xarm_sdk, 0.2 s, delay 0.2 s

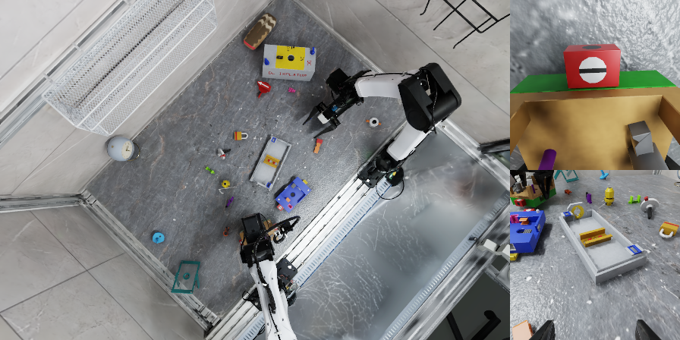R 287 -207 57, 13 94 -32, 99 -14 1, 61. L 163 207 31, -1 0 -100, -92 40 1, 72. Camera 289 91 928, 5 -5 -100, -73 -68 0
right.set_servo_cartesian([286.7, -206.6, 57.5, 178.1, -71.2, 84.0])
right.set_gripper_position(537)
left.set_servo_cartesian([163.2, 207.4, 30.9, 179.4, -0.5, -113.7])
left.set_gripper_position(637)

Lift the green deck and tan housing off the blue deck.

right.set_gripper_position(531)
left.set_servo_cartesian([161.7, 211.5, 18.0, 180.2, -0.4, -115.5])
left.set_gripper_position(272)
